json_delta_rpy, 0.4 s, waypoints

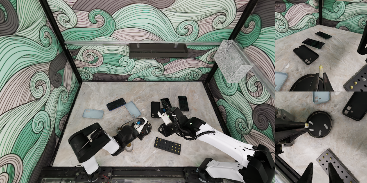R 216 -79 145, 30 45 -84, 49 -83 -26, 27. L 257 2 120, 64 -74 -20, -76 -65 -2, 10. Camera -135 62 908, 64 0 -77, 0 -100 0

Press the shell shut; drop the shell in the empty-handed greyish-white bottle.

{"right": {"position": {"x": -31.5, "y": -33.9, "z": -48.8}, "rotation": {"roll": -7.8, "pitch": -3.2, "yaw": -33.1}, "grip": 0.30}, "left": {"position": {"x": 0.0, "y": 0.0, "z": -3.2}, "rotation": {"roll": 0.1, "pitch": 0.4, "yaw": 0.1}, "grip": 0.07}}
